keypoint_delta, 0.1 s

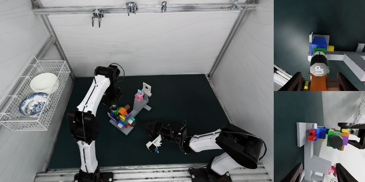R 54 763 362, -87 25 42, -23 -97 11, 59. L -140 680 477, 0 100 2, 58 -2 81, 66. Camera 875, 0 77 64, 100 1 0

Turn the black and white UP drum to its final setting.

R500500500501505499499496501 L503510502504502498492499495
